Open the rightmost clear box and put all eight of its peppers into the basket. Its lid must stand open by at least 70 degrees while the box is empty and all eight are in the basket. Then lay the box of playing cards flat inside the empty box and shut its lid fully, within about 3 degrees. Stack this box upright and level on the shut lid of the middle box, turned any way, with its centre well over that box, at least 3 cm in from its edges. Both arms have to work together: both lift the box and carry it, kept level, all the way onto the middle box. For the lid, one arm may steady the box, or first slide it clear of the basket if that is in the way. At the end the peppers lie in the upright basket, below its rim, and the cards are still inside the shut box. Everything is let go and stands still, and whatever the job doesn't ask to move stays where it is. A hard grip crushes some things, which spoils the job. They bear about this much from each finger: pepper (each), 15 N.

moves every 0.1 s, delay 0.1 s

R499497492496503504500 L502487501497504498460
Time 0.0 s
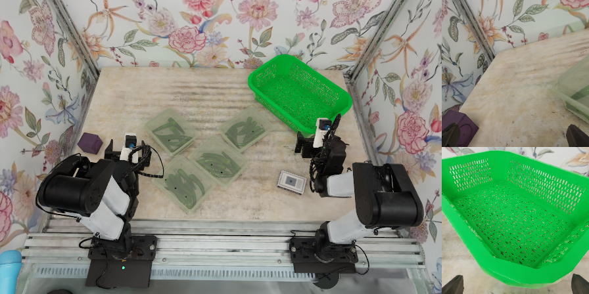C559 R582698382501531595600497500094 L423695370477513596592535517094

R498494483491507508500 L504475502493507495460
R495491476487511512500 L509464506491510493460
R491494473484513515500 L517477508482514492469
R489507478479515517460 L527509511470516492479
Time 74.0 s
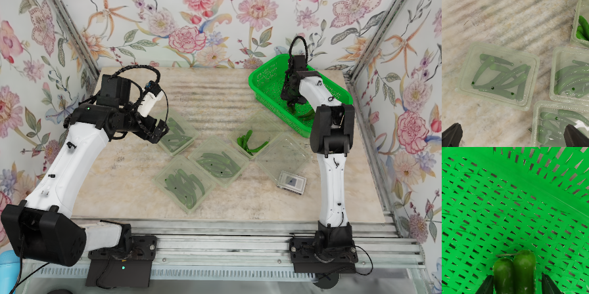C559 R576716437515588546595500469042 L453667368533580550583500445090

R494447500506502502500
R489442494504504503500
R482442486500506503500
R477446478498508504500
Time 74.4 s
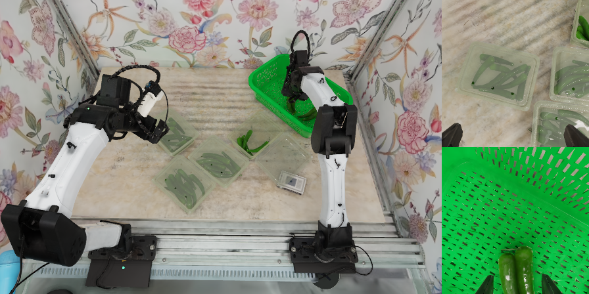C559 R575707437515587548594502467042 L453667368533580550583500445090

R473453471495509504500
R474460465493510504500
R475463464493511504500
R476467462492512503500
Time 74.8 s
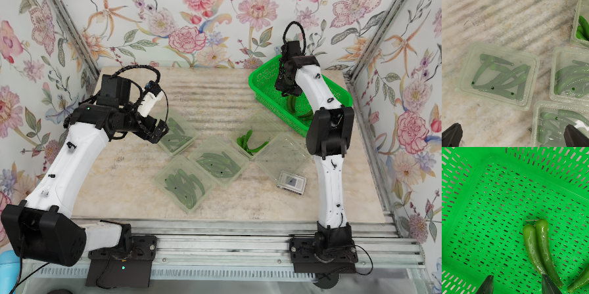C559 R566699432513589543593504463042 L453667368533580550583500445090

R476470460492512503500
R475473460493512503500
R475481458492512503500
R476482459492512503500
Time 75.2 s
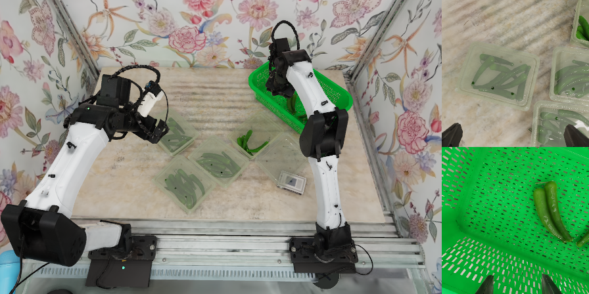C559 R556694423513593535589504455042 L453667368533580550583500445090

R476482460493512503500
R475482461494512503500
R474483461494512504500
R474486460494512504500
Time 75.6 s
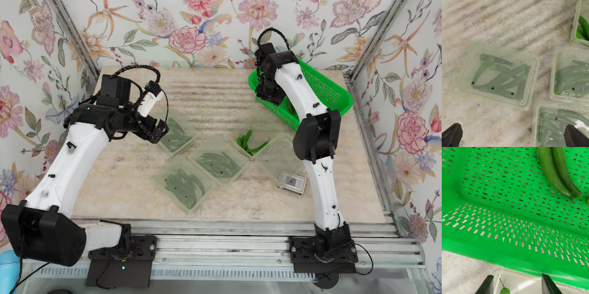C559 R547695413513596526585502448042 L453667368533580550583500445090

R474492460493512504500
R474496460493512504500
R476498462493511504500
R478498465493511504500
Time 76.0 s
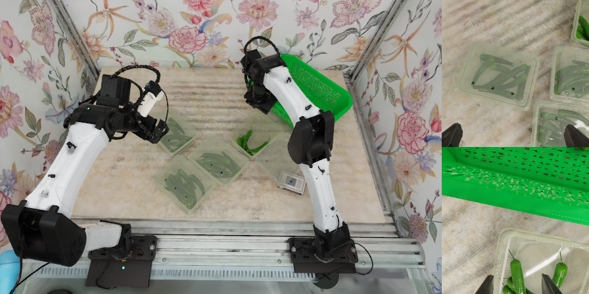C559 R536697402511598517580501440042 L453667368533580550583500445090

R484494473495509504500
R488494477496508504500
R491495479496507503500
R492494482497507502500
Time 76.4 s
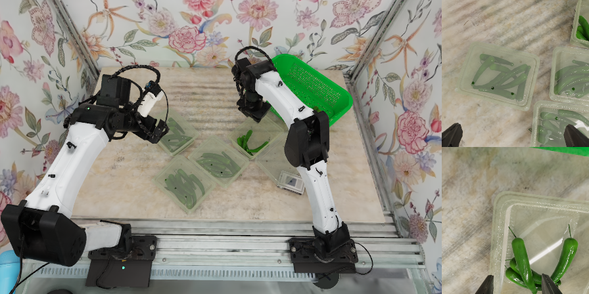C559 R531700396510599511576500435042 L453667368533580550583500445090

R493490487499505502500
R494491488499504502500
R496492489499504502500
R496492490499504502500
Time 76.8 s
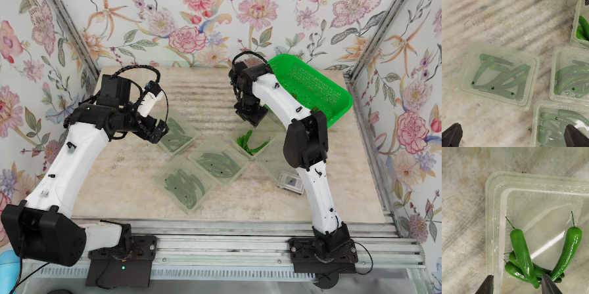C559 R529702394509599508574499433042 L453667368533580550583500445090

R495491490500504502500
R495491490500503502500
R496491490500503501500
R497489492
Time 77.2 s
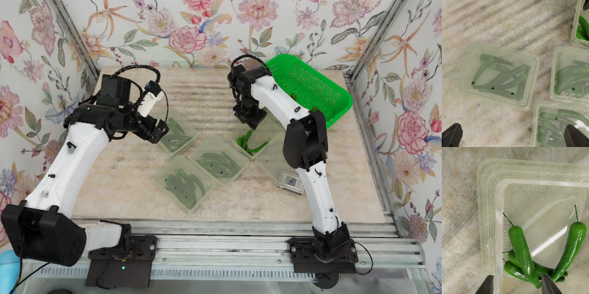C559 R528704393508599507573499431042 L453667368533580550583500445090

R498486494
R499486494
R500485494
R500485494
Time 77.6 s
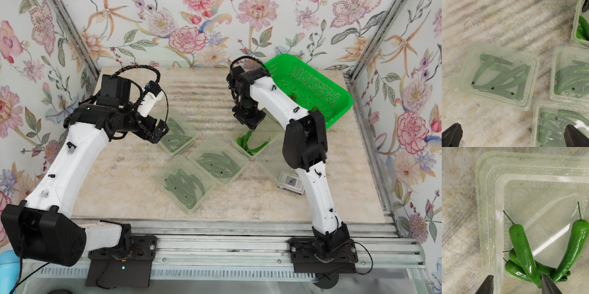C559 R527705392508599507572499431042 L453667368533580550583500445090

R500485494
R500487494
R501491494
R502497495
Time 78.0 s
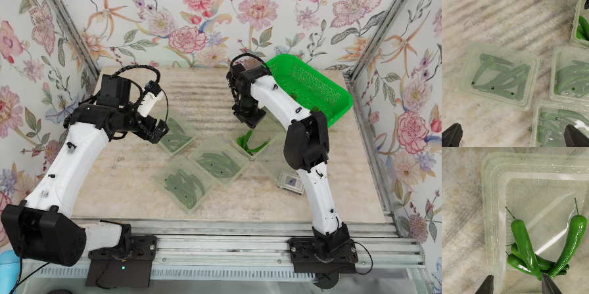C559 R526701392507599509571502430042 L453667368533580550583500445090

R502501497
R501502499
hold
hold
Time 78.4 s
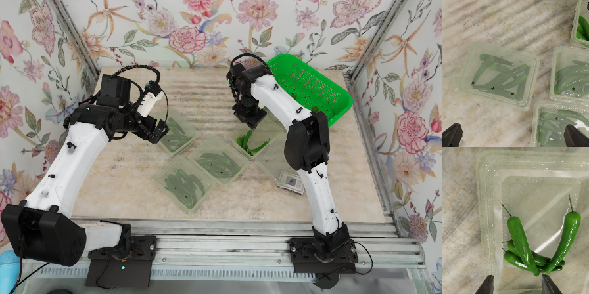C559 R527700391507599508571500430042 L453667368533580550583500445090

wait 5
R504506504504495502495
R507512507509490503495
R509515510514486505495
R505509520521484508495
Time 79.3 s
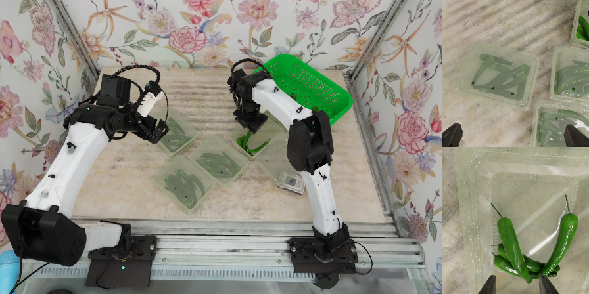C559 R529705388508599507574499433038 L453667368533580550583500445090

R501506527520487508495
R497506529517491507495
R494510526512494505495
R495514520508496503495
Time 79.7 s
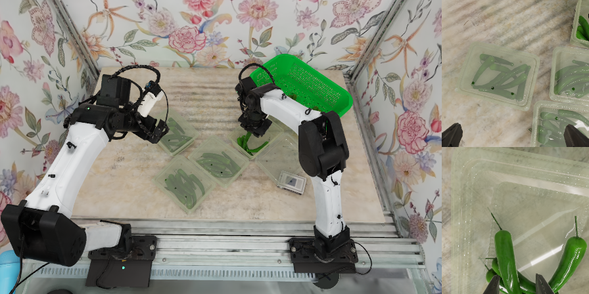C559 R531710390501598520581511442030 L453667368533580550583500445090

R496515514506497502495
R498518511504498501500
R500522508
R501523507
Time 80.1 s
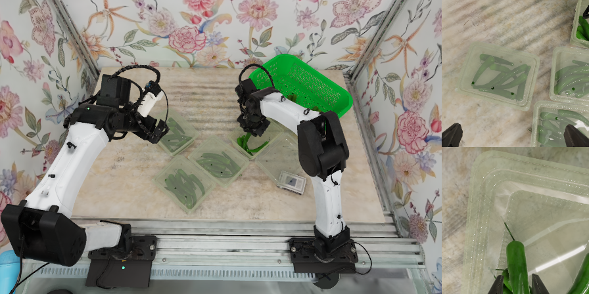C559 R530712392499597524581515444026 L453667368533580550583500445090

R501526506
R502528504
R502524504
R502518504
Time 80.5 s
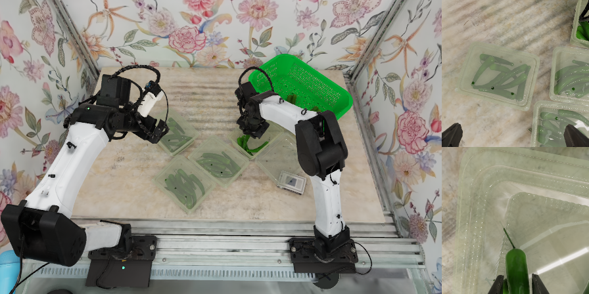C559 R529716393499597525581515444026 L453667368533580550583500445090

R503515504498499496500
R505515502495499492500
R507515501493499488500
R509513499492499486500
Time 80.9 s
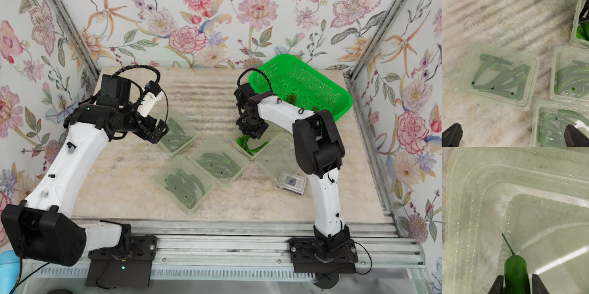C559 R529718394501597523582513443026 L453667368533580550583500445090

R510510497494499488495
R508510495495499491495
R507510495496499494495
R505510498498499495495
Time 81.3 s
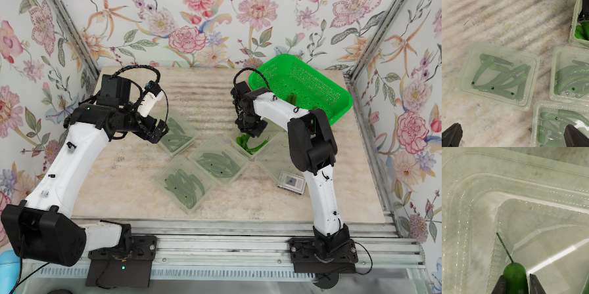C559 R531718394508598519582504443021 L453667368533580550583500445090

R504510500499499496495
R503510501499499497500
R502509501
R502506501
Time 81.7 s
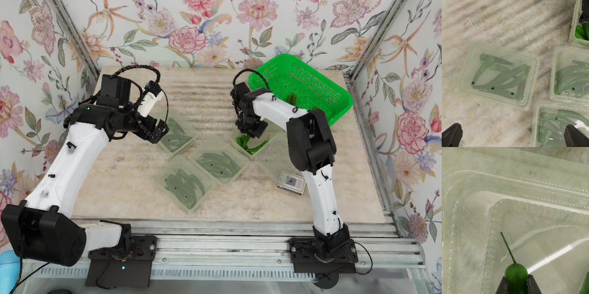C559 R531720393510598517582502443016 L453667368533580550583500445090

R501503500
hold
hold
hold
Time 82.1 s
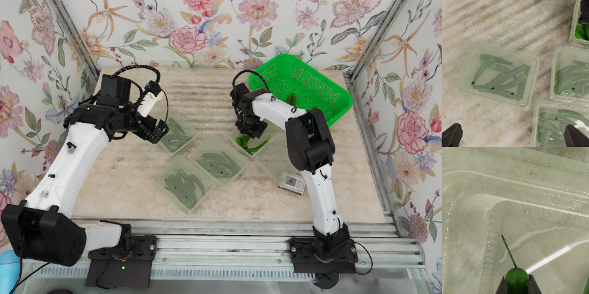C559 R532720394511598517583501444016 L453667368533580550583500445090

hold
R500501500500500500495
R500501500500500500495
R501501500500500500495
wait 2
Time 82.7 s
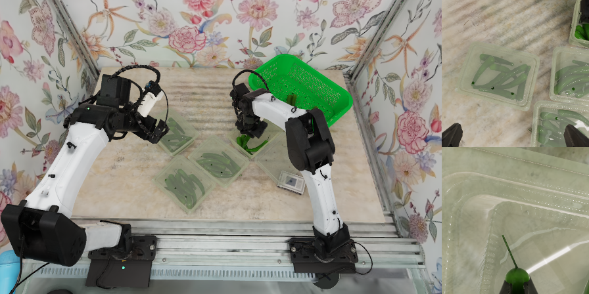C559 R531720394511598517583501444010 L453667368533580550583500445090

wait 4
R501492498
R501483497
R502474496
R503466495
R501467497
R499469500
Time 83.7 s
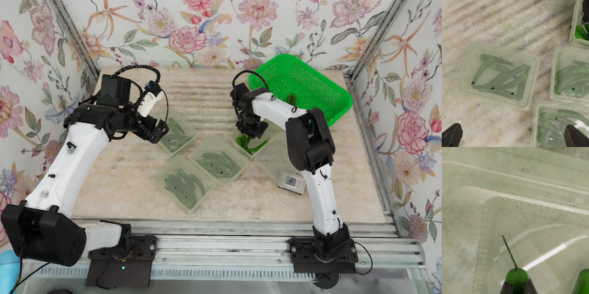C559 R532719392513598514583498444010 L453667368533580550583500445090

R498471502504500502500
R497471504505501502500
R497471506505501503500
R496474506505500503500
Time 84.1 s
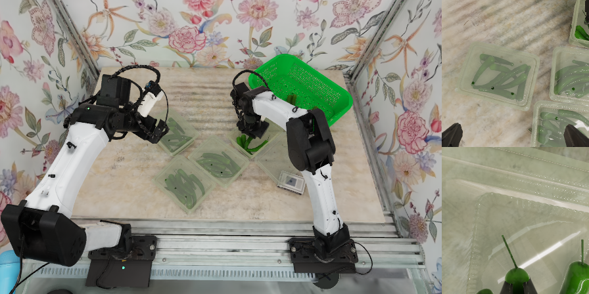C559 R533717391513598513583496444010 L453667368533580550583500445090

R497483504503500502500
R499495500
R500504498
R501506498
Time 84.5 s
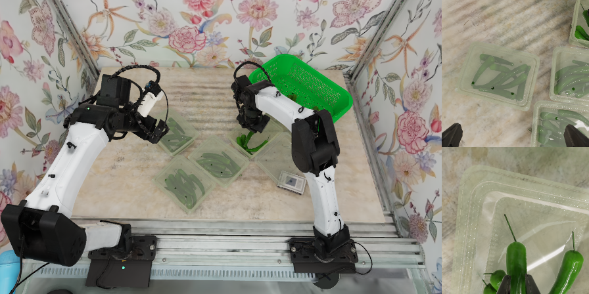C559 R532710393511598518583501444012 L453667368533580550583500445090

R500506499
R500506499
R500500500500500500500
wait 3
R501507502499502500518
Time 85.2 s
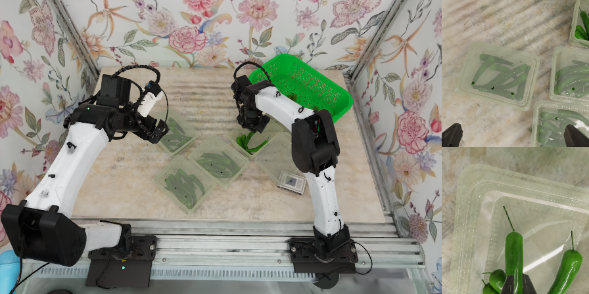C559 R532710393511598518583501444009 L453667368533580550583500445090

R502513505499504500518
R501518505499503500510
R500523504
R500525503
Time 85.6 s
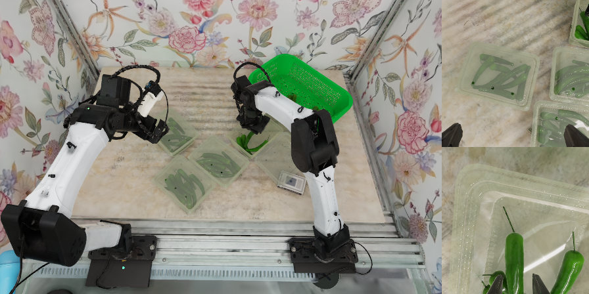C559 R532711393511598517582500443026 L453667368533580550583500445090

R501526502
R501528502
R501529501
R501525501
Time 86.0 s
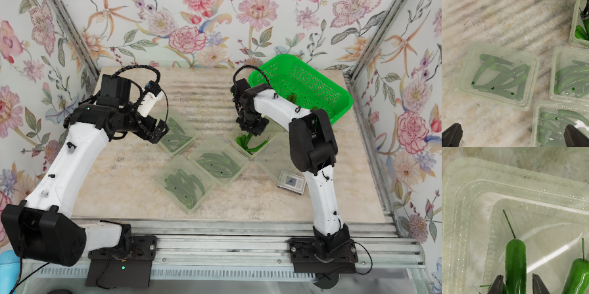C559 R532715393511598517582501443026 L453667368533580550583500445090

R501519501
R501515501499502500495
R502514501499502500495
R502513500499502499495
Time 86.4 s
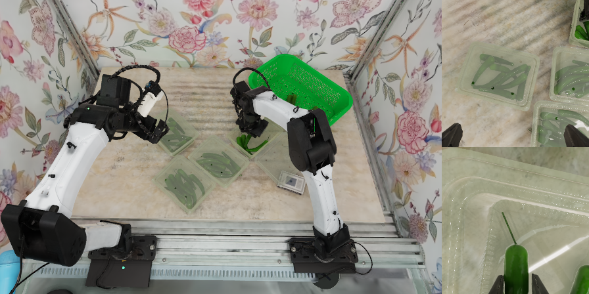C559 R532717393511598517582501443024 L453667368533580550583500445090

R502514500498502499495
R502512499498501499495
R502508499
R501502500
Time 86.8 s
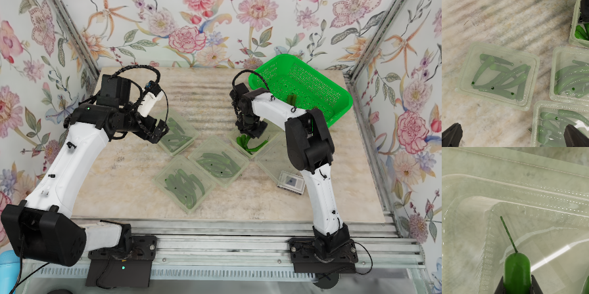C559 R532720394512598517582500442017 L453667368533580550583500445090

R502502500
R502502500500501500495
R502502499500501500495
R502502499500501500495
R502502498
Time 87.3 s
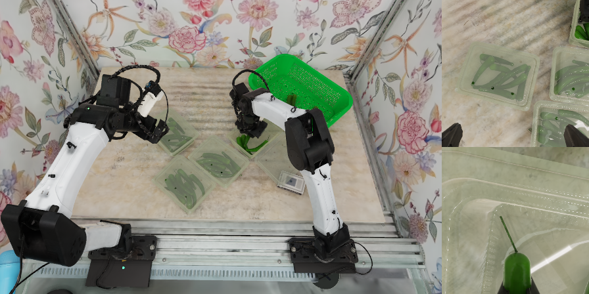C559 R531720394511598517581501442013 L453667368533580550583500445090

R503493497
R503484495
R503475494
R504466493
R503467494
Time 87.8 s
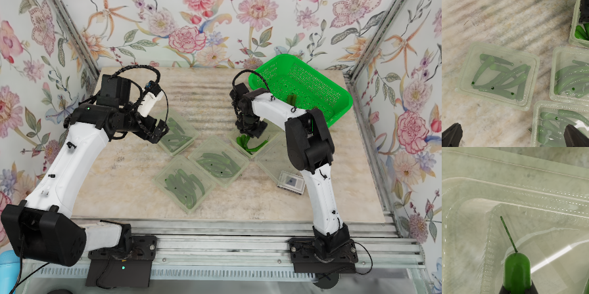C559 R532720393513598515581499442011 L453667368533580550583500445090

R501468499
R498469503503500502500
R497471505504500502500
R497472505505500502500
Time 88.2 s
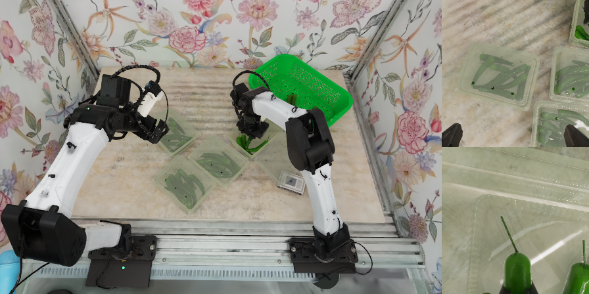C559 R533719391514598513581496442011 L453667368533580550583500445090

R497474505505500502500
R498477504504499502500
R498483504503499502500
R499493502
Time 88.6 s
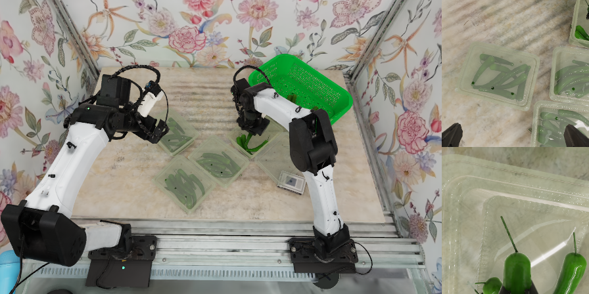C559 R532712393512598517581500441011 L453667368533580550583500445090

hold
R500504499
R500504499
R500504499
R500503500
R500504500
R500503500
R500503500
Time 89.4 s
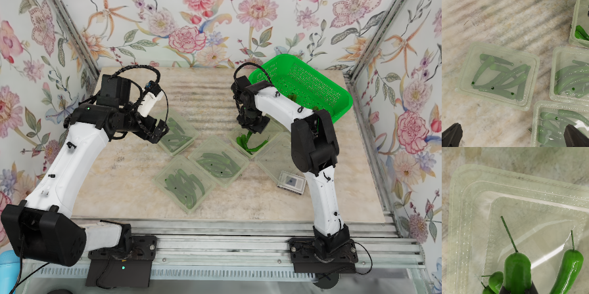C559 R532711393511598517581501442011 L453667368533580550583500445090

R500503499
R500503500
R500503499
R500503499
R500503499
R500503499
R500503499
R500503499
R500490500
R501477501501500499500
R503463503
R506455505502500498500
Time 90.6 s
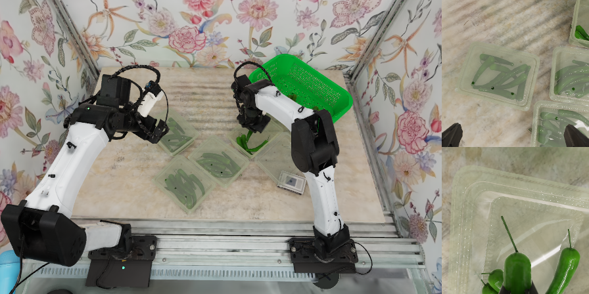C559 R532709393512598517581500442011 L453667368533580550583500445090

R512451506502500498500
R517452505501500496500
R523456506501499495500
R525459507500499495500
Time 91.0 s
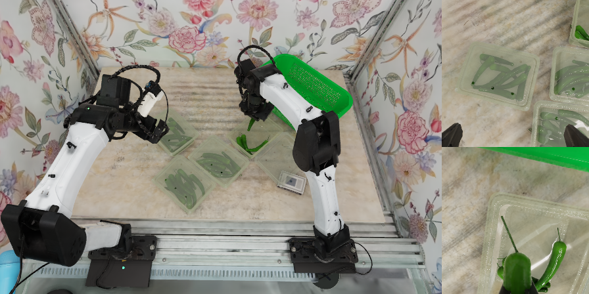C559 R534692397510597522581505442011 L453667368533580550583500445090

R529468508502499495500
R531474510503499496500
R534479512505499496500
R534474518509498498500
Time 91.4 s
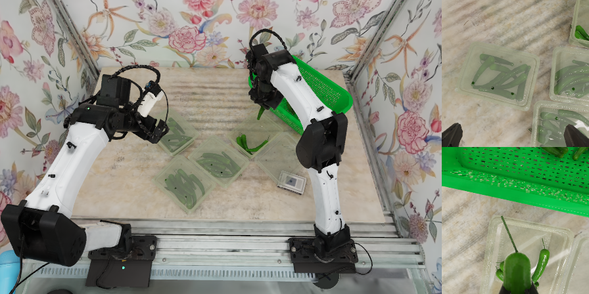C559 R543685401512596523581504442011 L453667368533580550583500445090

R535471523510498498500
R535468525510498498500
R535470527510498497500
R534478528508498496500
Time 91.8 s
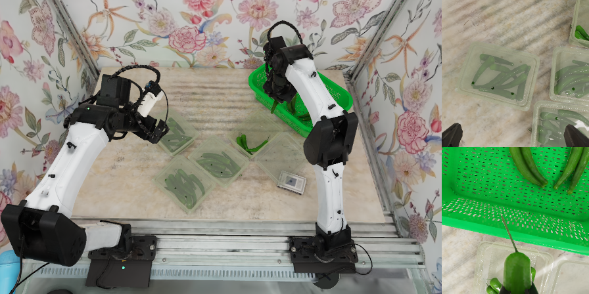C559 R554680407513595529581506442011 L453667368533580550583500445090

R535495525507498495500
R535507525507498495500
R534512525506498496500
R532501531510498497500
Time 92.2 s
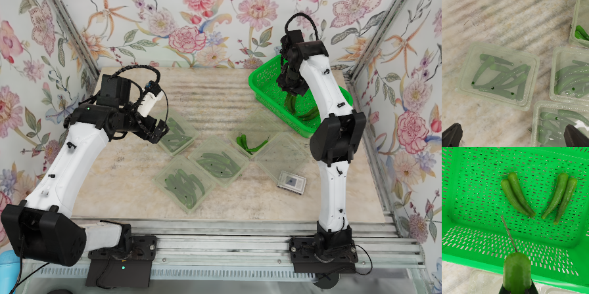C559 R566682413516594531581505442011 L453667368533580550583500445090

R530495535510497497500
R528504533506497497500
R526516530503497497500
R525526526501498497500
